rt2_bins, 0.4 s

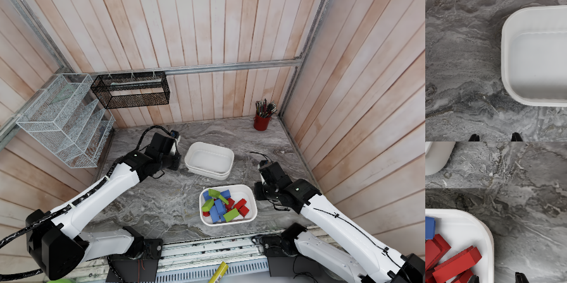R 193 -201 125, 44 20 -88, 9 -98 -17, 26. L 318 156 200, 63 -12 -77, -30 -95 -9, 24. Camera -88 -21 805, 63 1 -78, -1 -100 -3

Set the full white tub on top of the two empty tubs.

0 123 136 123 127 135 136 188 126 165 136 126 123 137 188
